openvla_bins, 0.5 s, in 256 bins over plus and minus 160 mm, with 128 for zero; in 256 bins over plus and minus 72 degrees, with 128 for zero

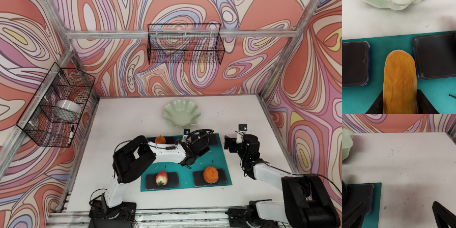R 333 123 908, 1 -38 92, 100 -1 -2, 95. L 76 190 941, -1 -1 100, 100 1 1, 42. Camera 888, -1 -62 -78

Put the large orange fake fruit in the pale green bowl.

73 176 61 110 116 108 253 125 119 117 126 128 131 57
